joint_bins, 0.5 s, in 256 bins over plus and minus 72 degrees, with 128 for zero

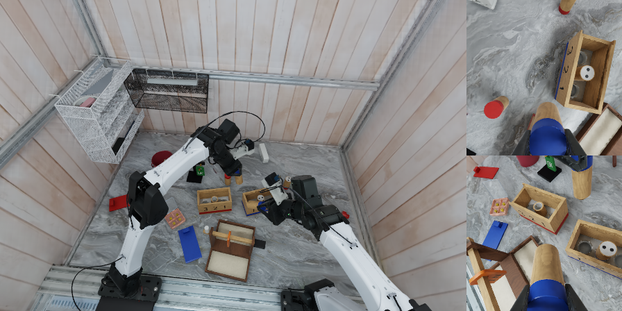R joints 22 62 51 -36 -27 -7, 247 -122 204, 37 65 -66, 69 -67 -27, 29. L joints -34 127 128 -69 16 17, 395 -23 185, 14 -43 -89, -82 -55 14, 29. Camera -106 -41 880, 64 4 -77, 9 -100 2

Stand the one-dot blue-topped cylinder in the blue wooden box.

128 128 128 128 128 128 51 125 139 118 144 122 127 50
